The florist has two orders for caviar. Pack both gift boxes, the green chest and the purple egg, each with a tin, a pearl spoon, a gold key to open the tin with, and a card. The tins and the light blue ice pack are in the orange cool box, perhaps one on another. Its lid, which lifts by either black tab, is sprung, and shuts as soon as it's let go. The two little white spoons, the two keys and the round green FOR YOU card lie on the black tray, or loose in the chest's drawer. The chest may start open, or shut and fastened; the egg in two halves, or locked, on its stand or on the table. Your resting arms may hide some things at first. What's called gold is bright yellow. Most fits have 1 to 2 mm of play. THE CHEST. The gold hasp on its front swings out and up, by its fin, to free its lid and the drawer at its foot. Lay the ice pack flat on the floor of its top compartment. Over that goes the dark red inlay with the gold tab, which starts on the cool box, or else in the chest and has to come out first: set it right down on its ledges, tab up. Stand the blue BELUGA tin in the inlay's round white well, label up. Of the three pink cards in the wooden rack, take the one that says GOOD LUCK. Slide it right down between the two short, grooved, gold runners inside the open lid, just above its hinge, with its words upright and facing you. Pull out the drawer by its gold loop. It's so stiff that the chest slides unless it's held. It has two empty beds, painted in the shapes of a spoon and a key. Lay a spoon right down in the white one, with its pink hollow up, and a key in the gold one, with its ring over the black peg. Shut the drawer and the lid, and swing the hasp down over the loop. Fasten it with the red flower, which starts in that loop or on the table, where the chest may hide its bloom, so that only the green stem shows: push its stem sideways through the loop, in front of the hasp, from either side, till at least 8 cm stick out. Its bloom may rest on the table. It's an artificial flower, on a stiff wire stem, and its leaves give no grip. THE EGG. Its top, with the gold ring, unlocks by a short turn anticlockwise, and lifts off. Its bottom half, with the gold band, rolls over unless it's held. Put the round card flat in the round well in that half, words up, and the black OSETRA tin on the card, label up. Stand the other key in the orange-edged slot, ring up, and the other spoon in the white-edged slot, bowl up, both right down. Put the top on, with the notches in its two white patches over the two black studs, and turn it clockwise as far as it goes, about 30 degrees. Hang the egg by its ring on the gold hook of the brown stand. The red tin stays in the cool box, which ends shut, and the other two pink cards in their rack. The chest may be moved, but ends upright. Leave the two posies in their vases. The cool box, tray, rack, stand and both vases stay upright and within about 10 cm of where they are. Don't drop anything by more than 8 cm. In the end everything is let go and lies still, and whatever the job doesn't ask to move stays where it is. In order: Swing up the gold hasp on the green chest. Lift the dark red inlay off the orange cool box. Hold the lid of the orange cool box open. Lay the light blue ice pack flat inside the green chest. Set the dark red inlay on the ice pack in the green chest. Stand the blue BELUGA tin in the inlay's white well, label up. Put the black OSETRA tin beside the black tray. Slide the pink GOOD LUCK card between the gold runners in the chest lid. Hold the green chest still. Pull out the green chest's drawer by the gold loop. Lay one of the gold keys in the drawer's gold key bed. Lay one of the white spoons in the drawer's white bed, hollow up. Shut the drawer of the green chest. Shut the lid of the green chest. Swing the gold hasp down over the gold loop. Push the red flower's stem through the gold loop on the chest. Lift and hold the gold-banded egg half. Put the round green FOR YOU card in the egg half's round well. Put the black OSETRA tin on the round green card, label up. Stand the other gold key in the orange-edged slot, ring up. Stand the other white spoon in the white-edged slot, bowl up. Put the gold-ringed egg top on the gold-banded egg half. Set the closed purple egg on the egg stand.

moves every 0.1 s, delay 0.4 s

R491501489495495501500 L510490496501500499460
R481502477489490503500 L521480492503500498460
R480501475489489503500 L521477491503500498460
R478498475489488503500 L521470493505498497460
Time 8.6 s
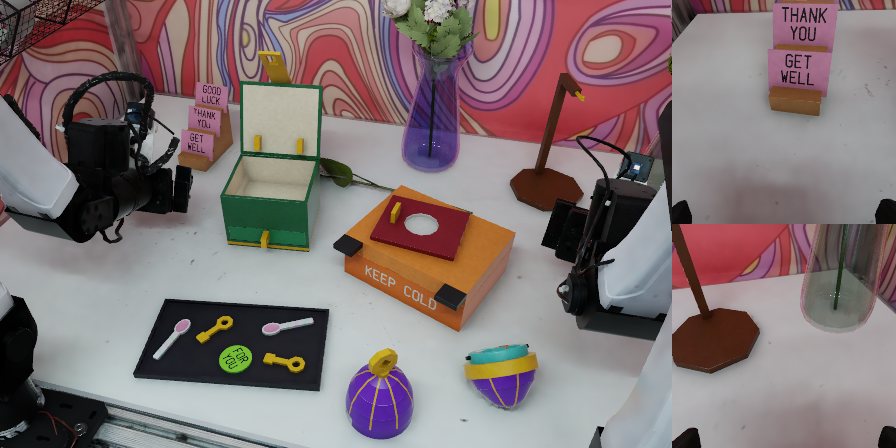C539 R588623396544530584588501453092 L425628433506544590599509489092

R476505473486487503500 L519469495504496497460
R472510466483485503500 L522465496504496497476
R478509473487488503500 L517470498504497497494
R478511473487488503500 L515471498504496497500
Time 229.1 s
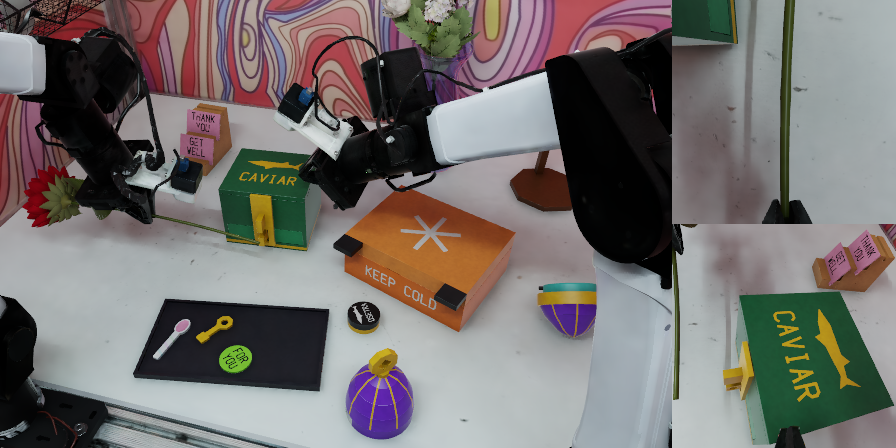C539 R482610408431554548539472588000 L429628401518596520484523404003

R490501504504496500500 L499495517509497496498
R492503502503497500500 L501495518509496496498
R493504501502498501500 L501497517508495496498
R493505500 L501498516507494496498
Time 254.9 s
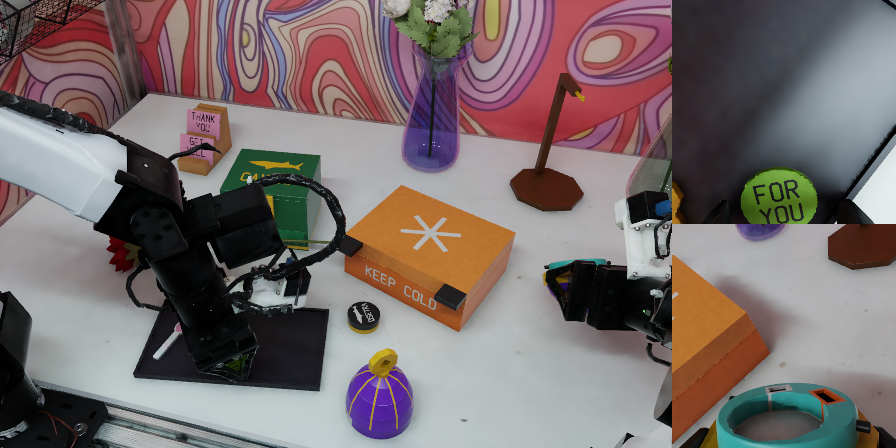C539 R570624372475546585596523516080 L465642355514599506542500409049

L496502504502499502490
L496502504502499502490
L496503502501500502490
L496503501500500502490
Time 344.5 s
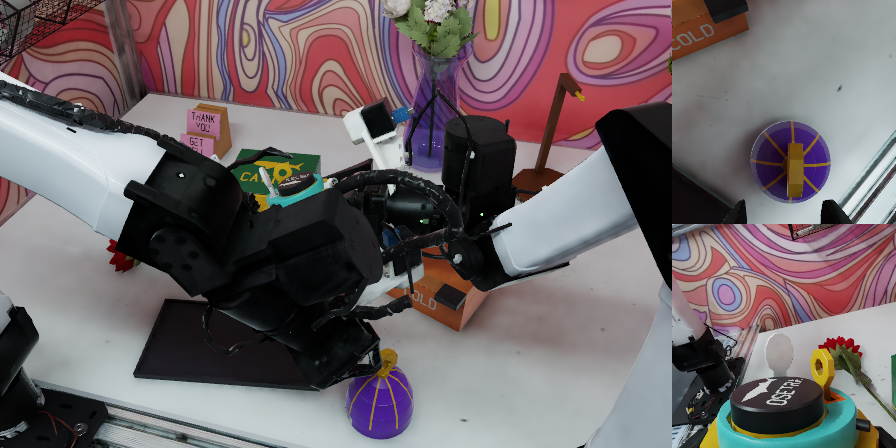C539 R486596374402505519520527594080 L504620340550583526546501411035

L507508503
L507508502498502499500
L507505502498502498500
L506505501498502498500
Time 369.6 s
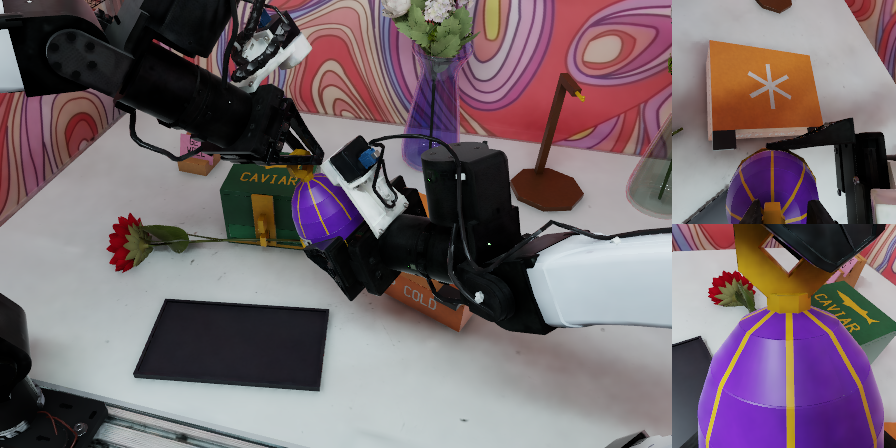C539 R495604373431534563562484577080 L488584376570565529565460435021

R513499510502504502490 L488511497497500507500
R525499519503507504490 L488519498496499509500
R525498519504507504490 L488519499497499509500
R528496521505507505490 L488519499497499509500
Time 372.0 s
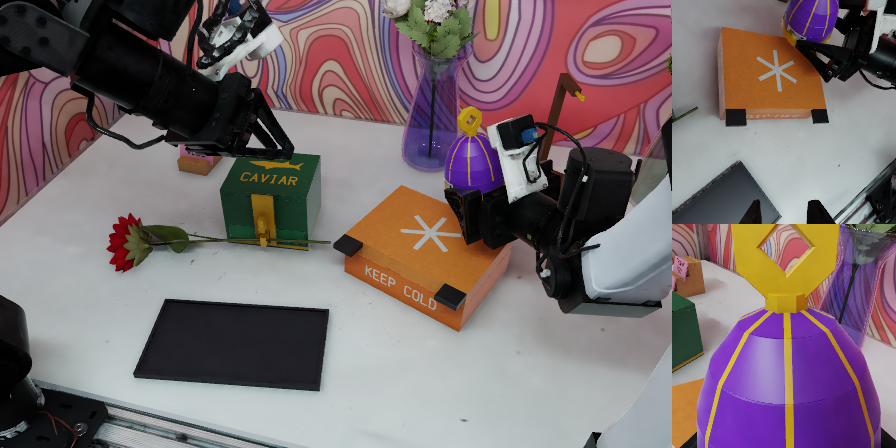C539 R543608402461515591590489541080 L481582374567568528566461436021

R530493520507507504490
R536496524507508505490
R531496519506507504490
R532498519506508504490
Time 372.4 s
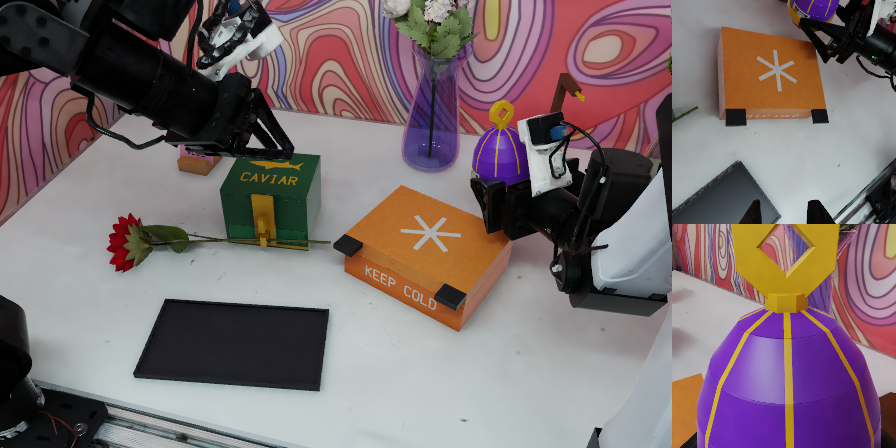C539 R553609407468512594594492533080 L481582374567568528566461436021

R533498519507508505490
R538501523507509505490
R530500518506508504490
R533501517506509504490
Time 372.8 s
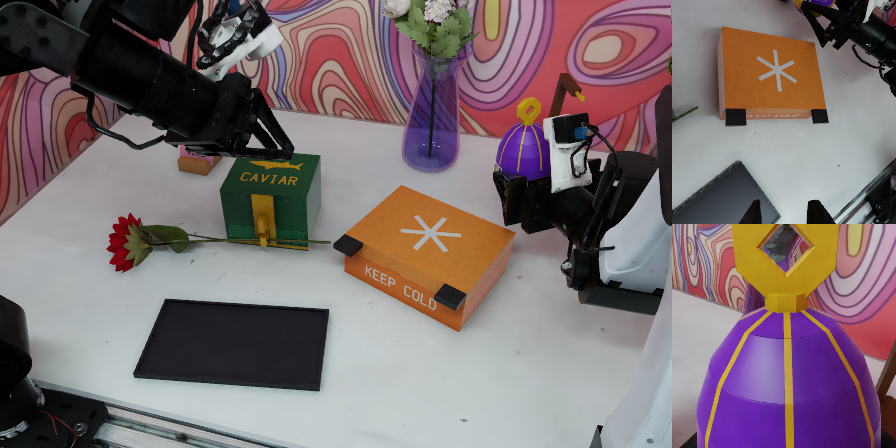C539 R563611412475509596596494526080 L481582374567568528566461436021

R535502518507510504490
R535504519506510504490
R534507517505510505490
R533506514505510504490
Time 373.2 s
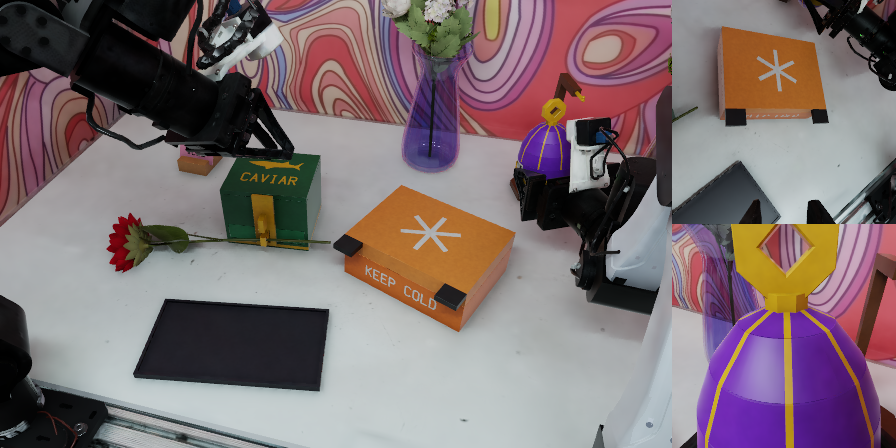C539 R572614417482505598598497519080 L481582374567568528566461436021

R530504514506509504490
R521501510505507503490
R512499510503505502490
R506496512503503501490
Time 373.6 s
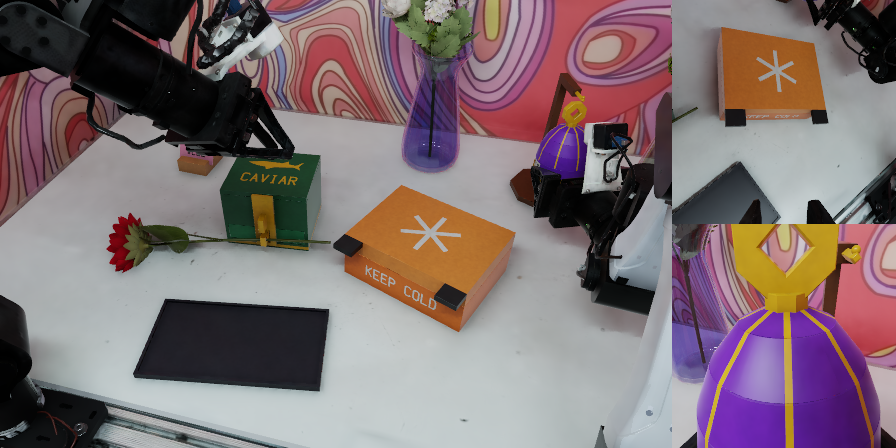C539 R580618422489502599599500511080 L482581374567568528566461436021

R506496511503503500490
R505500512501502501490
R502504511
R501505512
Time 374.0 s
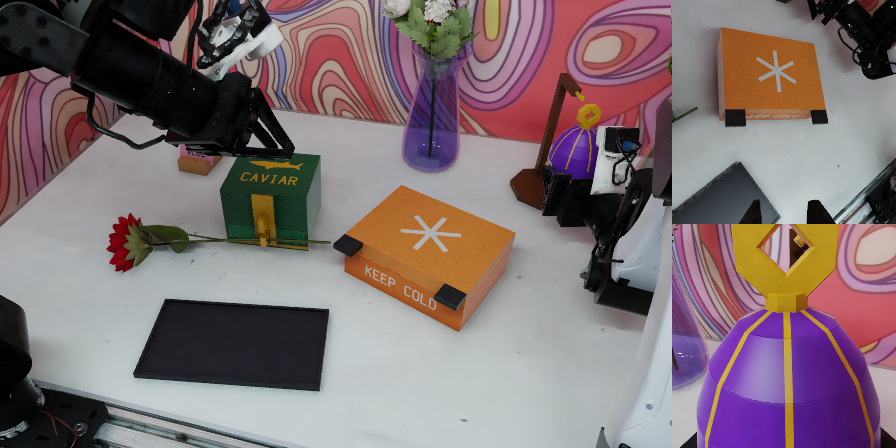C539 R585618425493499600600501507080 L482581374568568528566461436021

R500506512
R501507512
R501508513
R502508510
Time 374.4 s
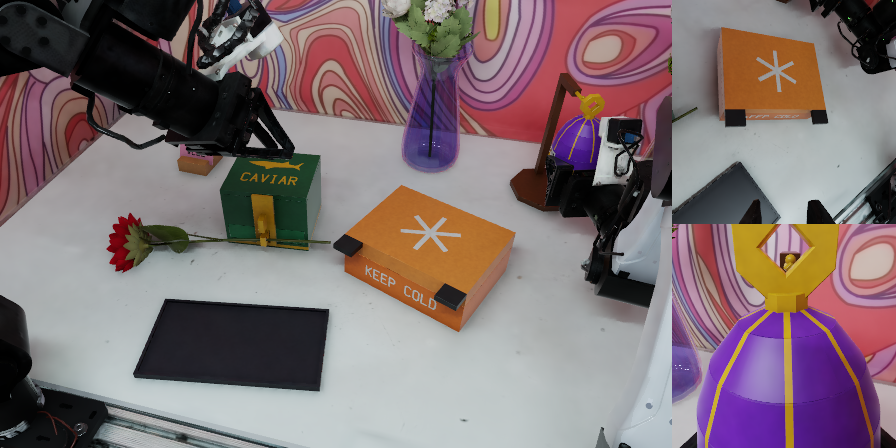C539 R585616428493497600600500507080 L482581374568568528566461436021

R502508507
R502508505
R502507504
R502507504
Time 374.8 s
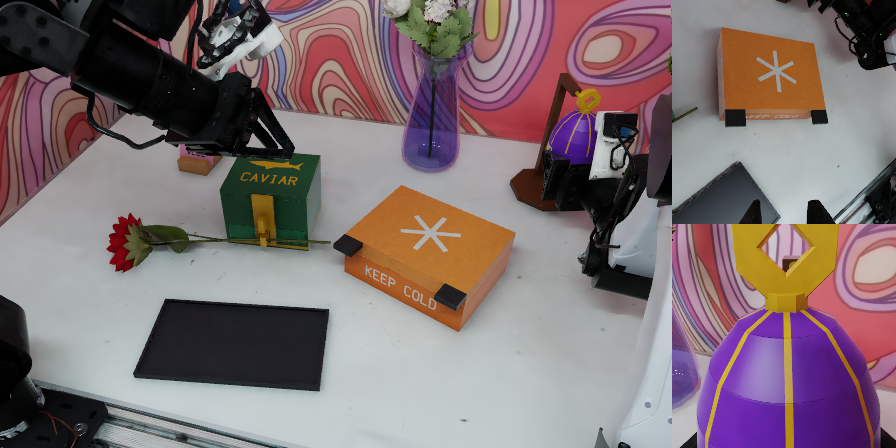C539 R585616430493497600600500507080 L482581374568568528566461436021

R502507504
R502506504
R501503502
hold
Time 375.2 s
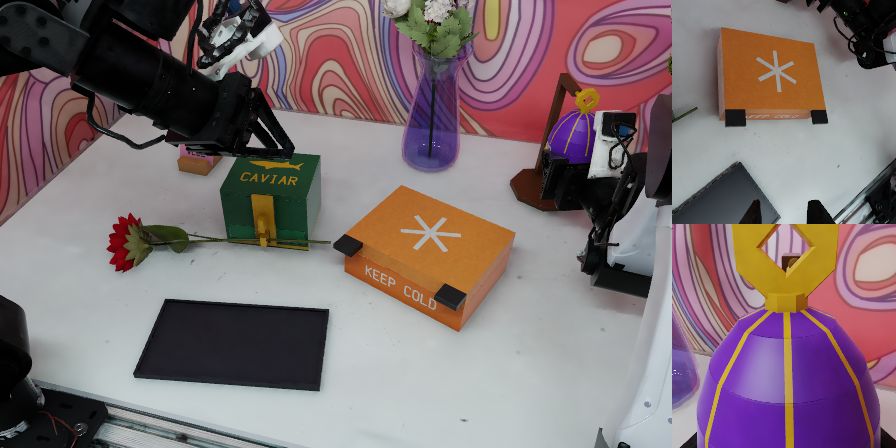C539 R585617431494498600600501506080 L482581374568568528566461436021

hold
hold
hold
R500499502
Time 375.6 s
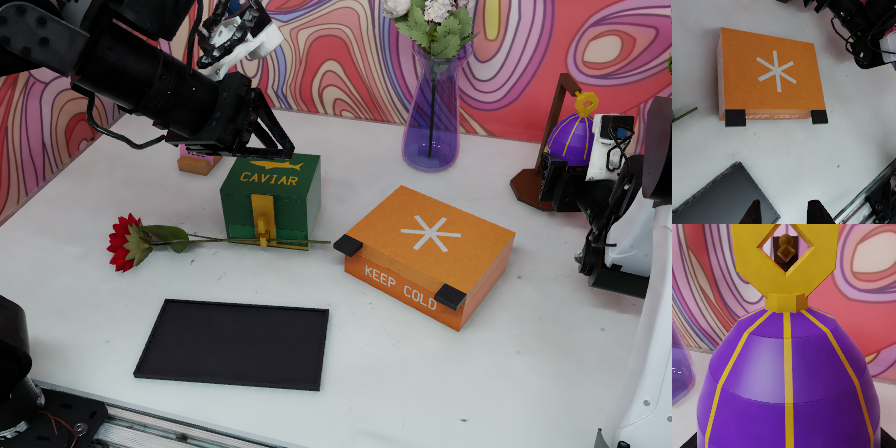C539 R585618431495499600600502505080 L482581374568568528566461436021

R500499503
R499500504
R499502504
R499504505
R499504506
R500504507
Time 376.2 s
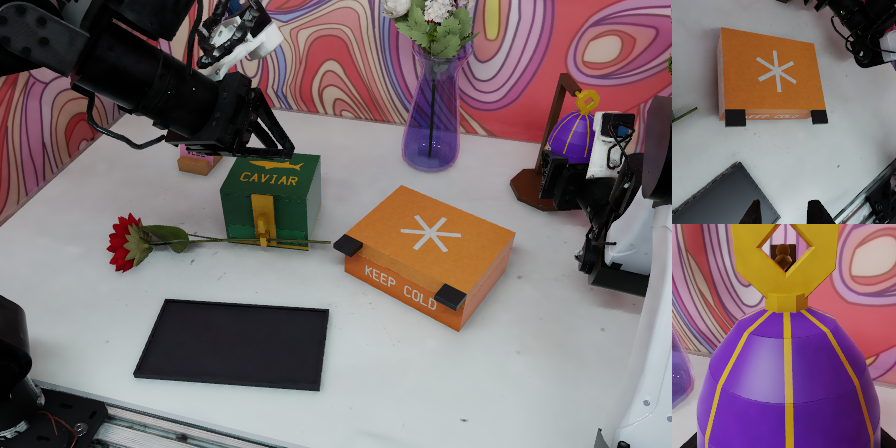C539 R585617432495497600600502505080 L482581374568568528566461436021

R500504507
R500504507
R498505508
R497506508
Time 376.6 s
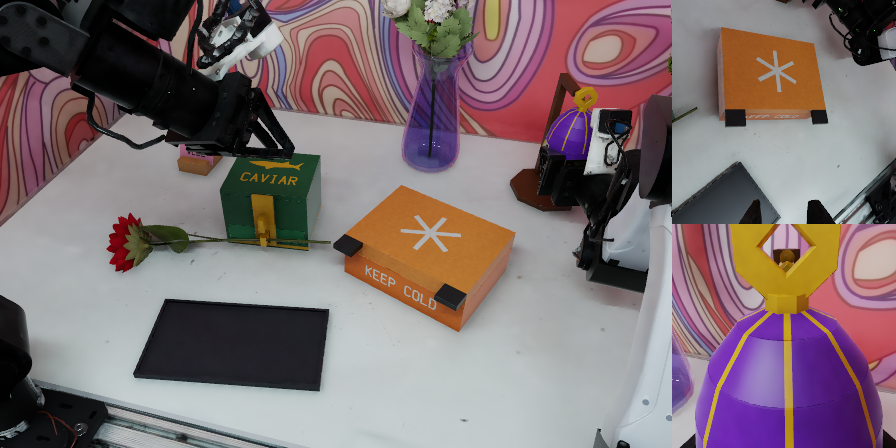C539 R585617434495497600600501505080 L482581374568568528566461436021

R497506508
R498507506498500500490
R498508504
R498510502
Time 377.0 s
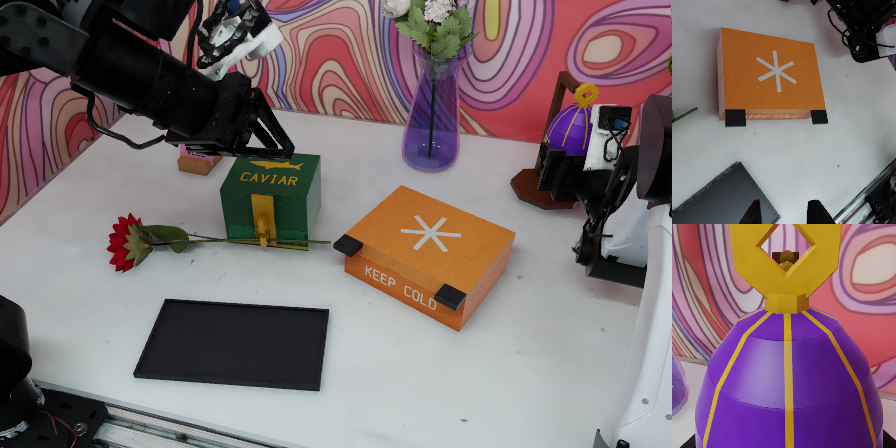C539 R586616436495496600600501505080 L482581374568568528566461436021

R498513501
R498515501
R498517501
R498508501
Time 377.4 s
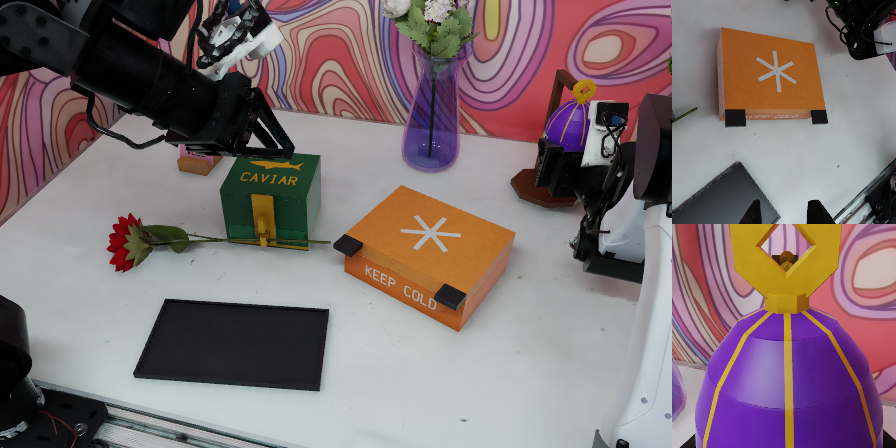C539 R586616438495496600600501505080 L482581374568568528566461436021

hold
R499502499
R499502499
R499502499
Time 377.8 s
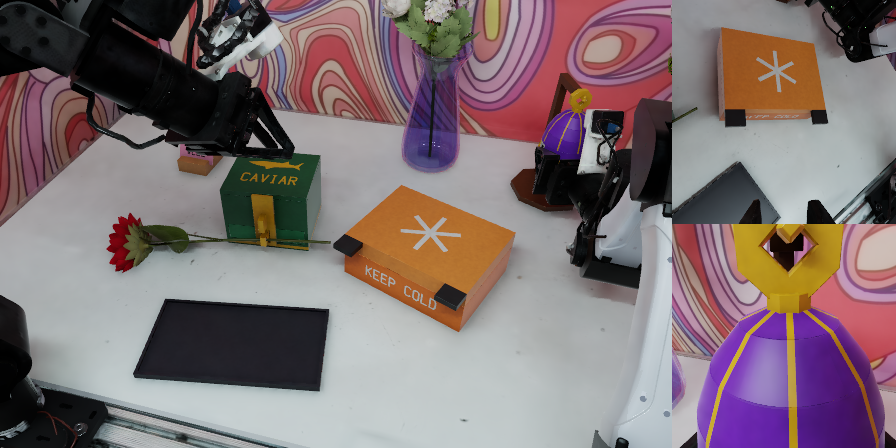C539 R585620438495498600600502505080 L482581374568568528566461436021

hold
R499502499
R500502499
hold
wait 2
